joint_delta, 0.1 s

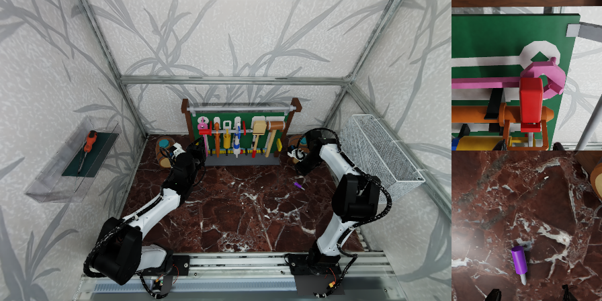R joints -4 107 89 -62 -1 -39, 387 -323 114, 16 1 -99, 58 -81 9, 44. L joints -23 76 45 31 -12 -90, 412 158 300, 98 -21 -1, 1 0 100, 31. Camera -116 67 883, 64 -1 -77, -1 -100 1

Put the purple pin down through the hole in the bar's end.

R492540534421509451501 L500500500500500500499
